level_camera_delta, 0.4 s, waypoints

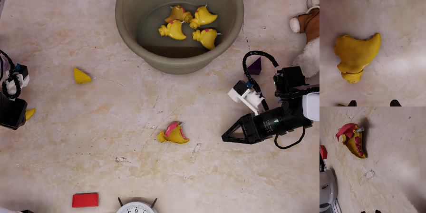R 135 801 255, -81 57 -12, 51 79 32, 11. L -392 781 301, -5 100 7, 96 6 -26, 34. Camera 850, -4 92 39, 100 4 0

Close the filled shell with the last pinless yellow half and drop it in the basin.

R501500500501500500499 L466521499491492494501
